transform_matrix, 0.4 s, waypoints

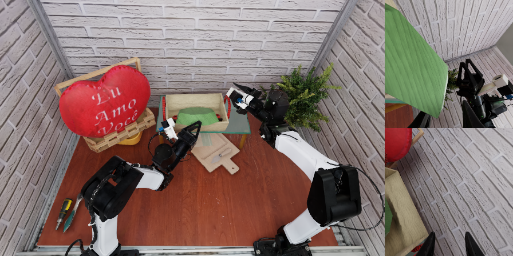R 488 -157 350, 83 56 2, 33 -52 79, 36. L 397 -21 250, 72 -64 28, -35 1 94, 37. Camera -129 61 883, 63 -7 -77, -7 -100 4
right matrix: -0.449 0.333 0.829 0.488 0.647 -0.519 0.559 -0.157 0.616 0.787 0.018 0.350; gripper: 0.036
left matrix: 0.602 -0.352 0.716 0.397 0.768 0.012 -0.640 -0.021 0.217 0.936 0.278 0.250; gripper: 0.037

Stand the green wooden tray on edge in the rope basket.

right matrix: -0.451 0.330 0.829 0.488 0.647 -0.519 0.559 -0.157 0.615 0.788 0.020 0.350; gripper: 0.035
left matrix: 0.608 -0.314 0.729 0.415 0.770 0.010 -0.637 -0.024 0.192 0.949 0.248 0.247; gripper: 0.038
